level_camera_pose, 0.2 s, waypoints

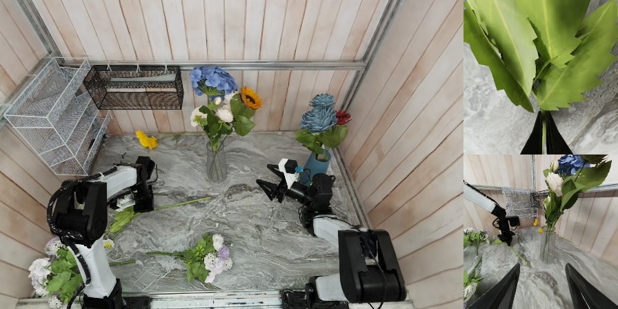R 112 675 465, -83 1 56, 56 2 83, 70. L -328 887 448, -7 100 -2, -23 0 97, 5. Camera 901, 0 77 63, 100 0 0
R528669366417501556556502583070 L418722362493600498477500597005

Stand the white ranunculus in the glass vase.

L423718367493600498477501597000
